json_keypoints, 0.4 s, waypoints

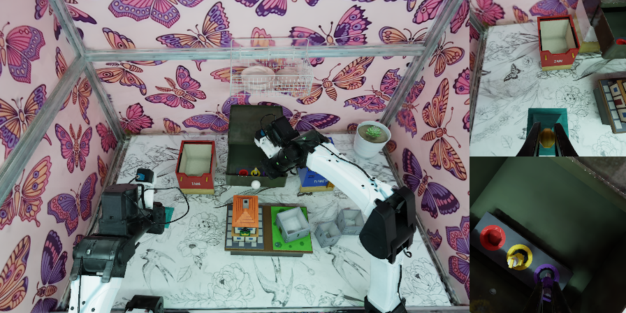R 407 -39 193, 38 24 -90, 55 -84 1, 11. L 233 281 274, 74 -9 -66, -13 -99 -1, 13. Camera -123 71 906, 64 0 -77, -1 -100 -1
{"right": {"points": [361.9, -67.1, 300.8, 398.8, -25.8, 193.2, 415.5, -51.4, 193.5]}, "left": {"points": [143.5, 292.2, 353.9, 230.6, 264.8, 274.3, 234.9, 297.4, 274.6]}}

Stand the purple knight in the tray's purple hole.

{"right": {"points": [362.8, -68.2, 300.1, 395.6, -22.2, 192.1, 418.6, -57.5, 192.3]}, "left": {"points": [143.6, 292.2, 353.8, 231.0, 267.8, 274.1, 234.6, 294.4, 274.4]}}
